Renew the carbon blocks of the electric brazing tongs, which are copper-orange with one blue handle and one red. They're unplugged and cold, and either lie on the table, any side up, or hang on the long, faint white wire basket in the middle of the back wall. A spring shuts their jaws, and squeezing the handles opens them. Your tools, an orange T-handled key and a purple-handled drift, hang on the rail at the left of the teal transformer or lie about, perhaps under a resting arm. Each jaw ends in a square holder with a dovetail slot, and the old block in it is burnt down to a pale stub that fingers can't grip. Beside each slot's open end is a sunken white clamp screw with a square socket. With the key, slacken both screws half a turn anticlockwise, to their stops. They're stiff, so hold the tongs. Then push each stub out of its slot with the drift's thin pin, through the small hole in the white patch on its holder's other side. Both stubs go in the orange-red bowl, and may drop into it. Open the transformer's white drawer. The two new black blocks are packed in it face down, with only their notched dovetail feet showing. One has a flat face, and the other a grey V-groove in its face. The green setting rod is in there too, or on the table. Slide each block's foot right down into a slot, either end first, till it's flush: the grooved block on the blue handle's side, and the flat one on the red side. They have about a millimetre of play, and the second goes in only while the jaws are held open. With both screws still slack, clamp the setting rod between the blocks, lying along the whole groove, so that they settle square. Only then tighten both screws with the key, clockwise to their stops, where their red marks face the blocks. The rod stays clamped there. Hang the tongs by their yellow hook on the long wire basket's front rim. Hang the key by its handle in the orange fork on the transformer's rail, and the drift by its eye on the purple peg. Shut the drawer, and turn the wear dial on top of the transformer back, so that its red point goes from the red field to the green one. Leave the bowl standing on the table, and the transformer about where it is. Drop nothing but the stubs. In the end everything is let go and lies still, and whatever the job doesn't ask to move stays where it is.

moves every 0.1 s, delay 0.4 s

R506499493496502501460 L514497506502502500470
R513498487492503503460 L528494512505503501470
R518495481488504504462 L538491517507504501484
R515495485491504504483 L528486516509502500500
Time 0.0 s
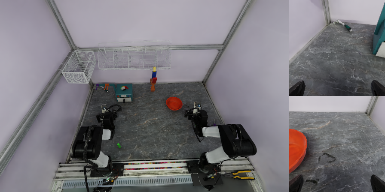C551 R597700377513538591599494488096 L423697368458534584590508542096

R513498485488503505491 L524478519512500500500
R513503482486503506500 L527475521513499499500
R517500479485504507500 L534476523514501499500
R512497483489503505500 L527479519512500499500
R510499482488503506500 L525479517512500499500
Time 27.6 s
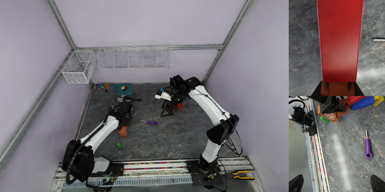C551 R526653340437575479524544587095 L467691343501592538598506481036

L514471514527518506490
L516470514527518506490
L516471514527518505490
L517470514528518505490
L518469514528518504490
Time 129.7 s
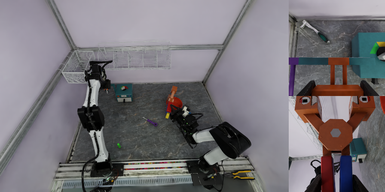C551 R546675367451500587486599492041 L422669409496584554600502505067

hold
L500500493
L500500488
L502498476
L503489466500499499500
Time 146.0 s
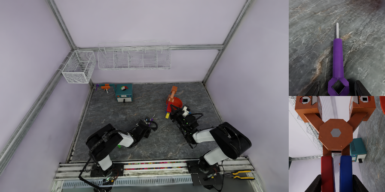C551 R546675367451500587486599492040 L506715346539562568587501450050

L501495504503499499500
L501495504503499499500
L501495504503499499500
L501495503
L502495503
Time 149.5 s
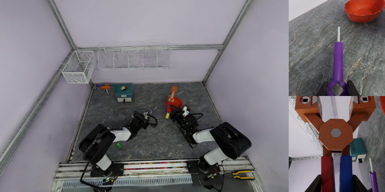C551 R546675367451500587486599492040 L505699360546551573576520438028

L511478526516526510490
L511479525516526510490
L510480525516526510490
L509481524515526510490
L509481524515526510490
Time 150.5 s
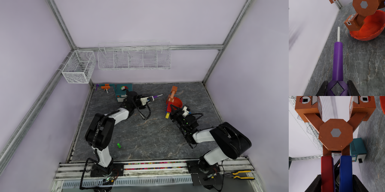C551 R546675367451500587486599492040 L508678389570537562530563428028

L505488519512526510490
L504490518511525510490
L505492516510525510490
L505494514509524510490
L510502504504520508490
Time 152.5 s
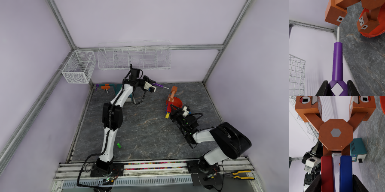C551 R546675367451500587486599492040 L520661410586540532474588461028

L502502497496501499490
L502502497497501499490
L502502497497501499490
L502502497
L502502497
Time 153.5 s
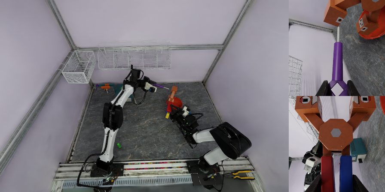C551 R546675367451500587486599492040 L520663410586540531475587458028

hold
hold
hold
hold
hold
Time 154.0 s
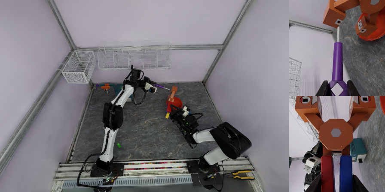C551 R546675367451500587486599492040 L521663410587540530475587457028

R499500499 L502499499
R498500499 L504499497501501500490
R498500499500499500490 L506499497
R497500498 L506499496
R497500498 L504499497501501500490
R497501498 L502499499
R497500498 L501499500
R496500498 L501499499
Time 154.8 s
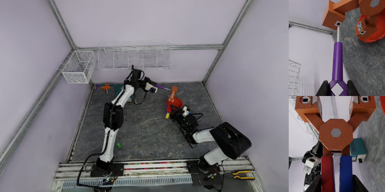C551 R546675367451500587486599492040 L522663409587540529474587457028

R496500498 L502499499
R496500498 L502500499
R497500498
R498500499
hold
hold
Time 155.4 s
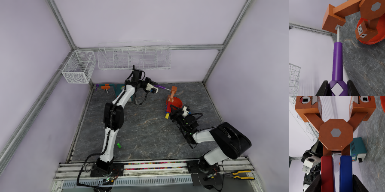C551 R545675367451500587486599492040 L523663408587540528474587457028

hold
L504500499
L506500498
L509499497
L513500496
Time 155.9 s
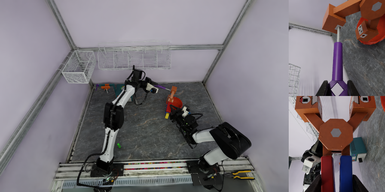C551 R545675366451500587486599492040 L524663408587540528474587458028

L516501494
R498501499 L519502493
R497501498 L519502492
L516501495
R501502501 L509501499
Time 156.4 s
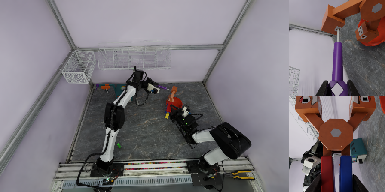C551 R546675367452500588486599492040 L526664408587539529474587458028

R502502501 L504501501
R502502501 L501501502
R502502501 L500501502
R501502501 L491499505
R501502500 L483498507
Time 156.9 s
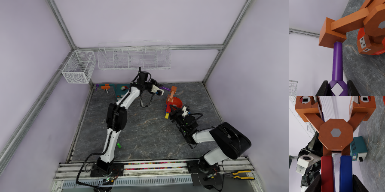C551 R545675366450499587486599493040 L533665405587540528474587458028

R501502500 L473496511
R501502501 L465494512
R501502500 L458497513499500500490
L456499513
L464513510496501500490
L473526507494501500490
L484527502494501500490
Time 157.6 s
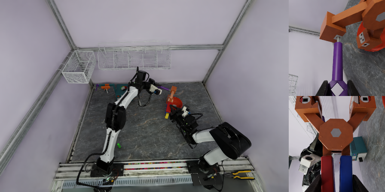C551 R545675366450500587486599492040 L528665406588539528474587457028

L490536499492502500490
L492535500493502500490
L491531503494501499490
L490528503495501499490
L490519503497500499490
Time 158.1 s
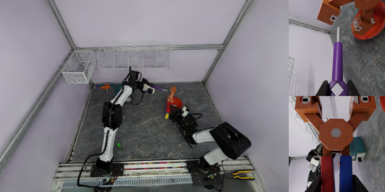C551 R545676366450501587486599491040 L517669409588540527476585453028

L494515502497500499490
L497514501
L498514501
L499516500497500499490
L501514499496500499490
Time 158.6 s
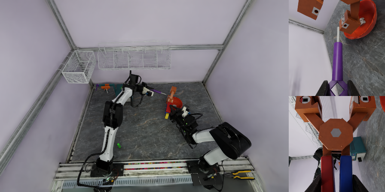C551 R545676366450501587486599491040 L517678409588542523475582448028

L503512498497501500490
L505511498
L504510498
L502508499
L499508500
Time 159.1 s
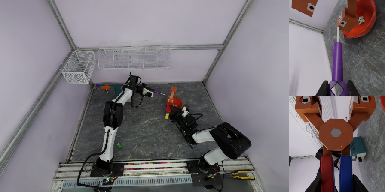C551 R545675366450500587486599492040 L517681409588541524476582448028

L497507501
L497507501
L497508501
L497507501
L498506500
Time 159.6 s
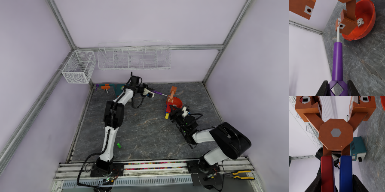C551 R545675366450500587486599492041 L518681409588541523475582448028

L499503499
hold
hold
hold
hold
hold
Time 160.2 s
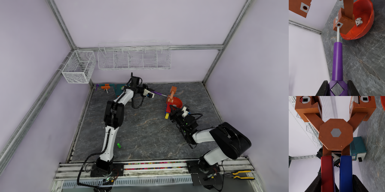C551 R545675366450500587486599492041 L518683409588542522475581447028

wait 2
R498500500500499500490 L500499500
R497500499 L501498499
R497500499 L502498499
R497500499500498500490 L503499498
R496500498 L503498498
R496500499 L503497499
R497500499 L504495499
R496500498 L505494499
R496500498 L506494498502501499490
R496500498 L505494499
R497500499 L505494499
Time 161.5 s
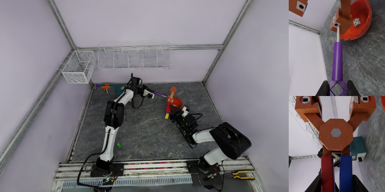C551 R545675366450500587486599492041 L518685408588542521475580445028

L504494499
L504494499
L504495499
L504494499
L504495499
L503495499
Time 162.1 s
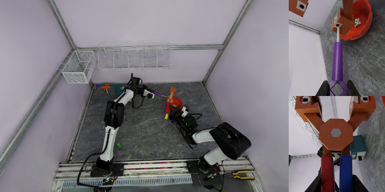C551 R544675366449500586486599492041 L518685408588542522475580445028

L503495499
L502496499
L502496499
L501497499
L501497499
L501497499
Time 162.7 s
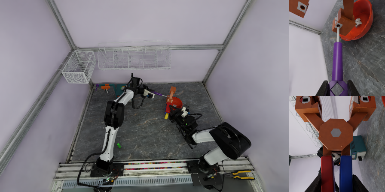C551 R544675366449500586486599492041 L519684408588542522476580446028

L501497499
L501497499
L501497499
L501497499
L501497499
L501497499
L501497499
L501497499
hold
L496500503
L495500503
L495500503
L501501501
L508501498
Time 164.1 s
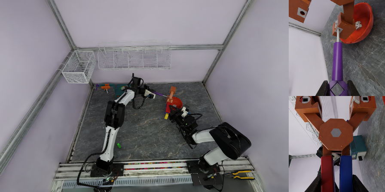C551 R544675365449500586486599492041 L521684407589541521475581447028

L513502497
L516502496
L520502495
L522502494
L515501499
R503501502 L507501503
R503501502 L502500505
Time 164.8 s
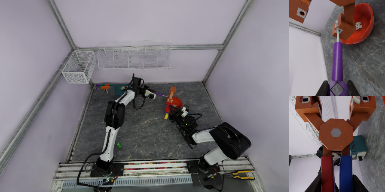C551 R543675365449500586486599492041 L523684406589541520476580446028

R503502502 L501500505
R503502502 L498500506
R502502501 L495500507
R502502501 L485499510
R502502501 L477497512
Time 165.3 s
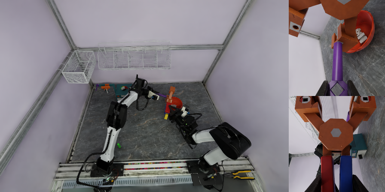C551 R543675365448500585486599492041 L528685404589541519475580445028

R502502501 L468496515
L465495515
L470495512
L476495510
L481496508
L484496507
L486498506
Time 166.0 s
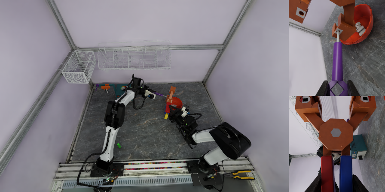C551 R543675365449500586486599492041 L520684407589541521476580445028

L487500505
L488502505
L488503505
L487504505
L489506504
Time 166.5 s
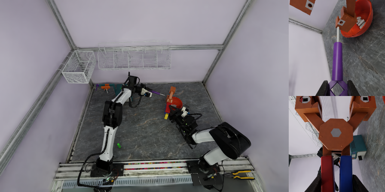C551 R543675365449500586486599492041 L514682409589541522476581446028

L492509503
L495509503
L496508503
L496508503
L497508503
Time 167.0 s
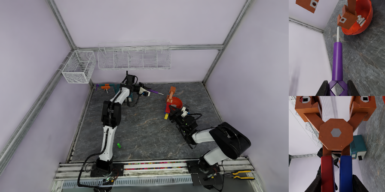C551 R543675365449500586486599492041 L511680410589540522476581447028

L497510503
L497513502
L498514501497500501490
L499512500
L500506500
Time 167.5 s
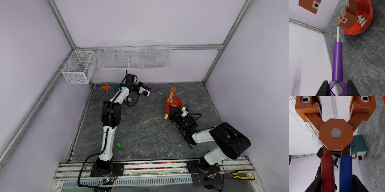C551 R543675365449500586486599492041 L510679410589540522476582448028

hold
L501498500
L500498500
L500498500
L501498500
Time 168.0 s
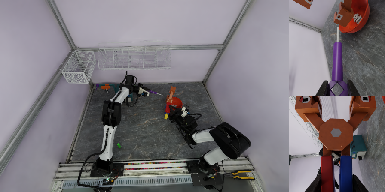C551 R543675365449500586486599492041 L509683411589541521475580446028

L501498500
hold
L500498500
L500498500
hold
L490503490495498501490
L480508480489496501490
L474509475486495501490
L469502473485494501490
L469495472485494500490
L473496470485494500490
L472500467483494500490
L472505464481494500490
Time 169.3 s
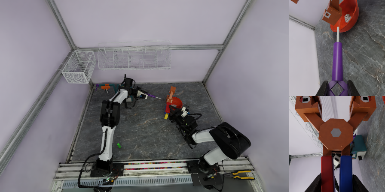C551 R543675365449500586486599492041 L504689406587545519476573437028

L473505466482495500490
L472506465481494500490
L471506464480494500490
L474506464481495500490
L473506463480495500490
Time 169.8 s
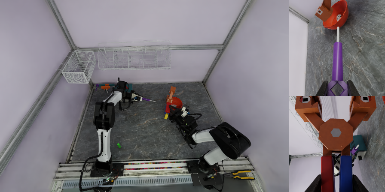C551 R543675365449500586486599492041 L493691396585549518481561423028

L472507460480495500490
L475506461481496500490
L474506459481496500490
L473507459480496500490
L475507459481496500490
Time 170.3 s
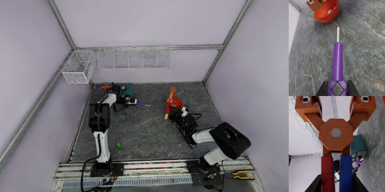C551 R543675365449500586486599492041 L481696386583553514488543411028

L474508458480496500490
L474509456480496501490
L478508459481497501490
L482511463484498501490
L487515468486499502490
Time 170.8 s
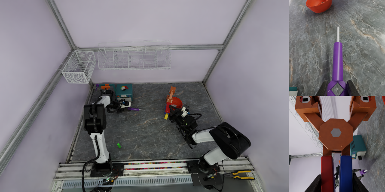C551 R543675365449500586486599492041 L470700375582556510496524403028

L492513473489500502490
L496516478491501502490
L498518482492501502490
L499518484493501502490
L499520485493501502490
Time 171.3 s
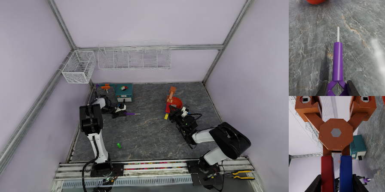C551 R543675365449500586486599492041 L462704367583556507501511401028

L499521485493501502490
L499523485492501502490
L499521485492501502490
L499520485492501501490
L499520485492501501490
